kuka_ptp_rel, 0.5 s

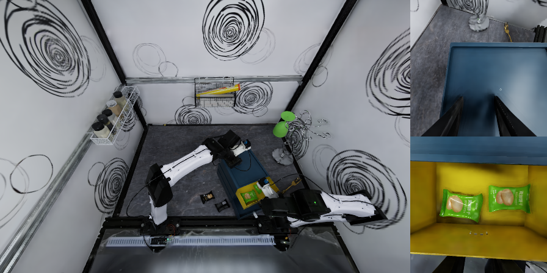R joints 89 42 53 -87 21 63, 61 -200 188, 36 20 -91, 40 -92 -4, 38. L joints -54 105 101 -50 9 12, 268 -95 236, 23 -56 -80, -93 -37 0, 53. Camera -129 73 893, 65 -1 -76, -1 -100 0

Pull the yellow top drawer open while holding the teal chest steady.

R: PTP_REL {A1 -0.04, A2 -0.29, A3 0.83, A4 1.18, A5 -1.21, A6 -0.67}
R: GRIP(26.8)
L: PTP_REL {A1 -0.28, A2 2.53, A3 6.05, A4 -3.80, A5 0.86, A6 -0.94}
L: GRIP(54.6)
